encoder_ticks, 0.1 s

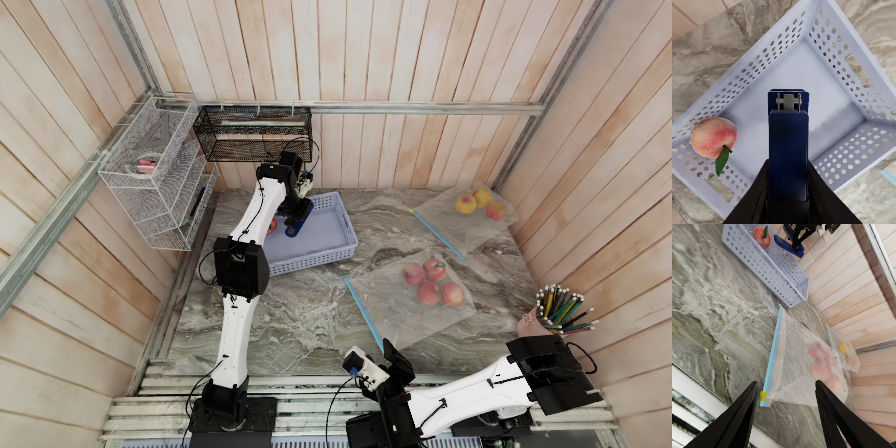R joints 102 95 54 -59 66 53, 103 -39 138, 90 10 -41, 38 -64 67, 59. L joints -13 139 142 -75 4 12, 520 173 146, 29 -13 -95, -43 -90 -1, 31. Camera -117 72 882, 63 -2 -77, -2 -100 1
3203,3127,2663,1378,2798,2654,59,1904,3631,3666,1197,2095,2180,31

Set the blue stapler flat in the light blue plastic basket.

3203,3127,2662,1378,2798,2654,60,1906,3665,3655,1232,2084,2179,21
